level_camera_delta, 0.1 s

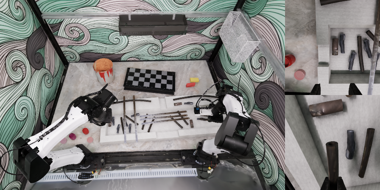R 394 834 385, -4 100 -1, 17 2 99, 9. L -191 762 356, -2 96 28, 100 0 8, 36. Camera 918, 1 83 55, 100 -1 0

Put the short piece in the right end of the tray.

R498501501502500499491 L500500500500500500501
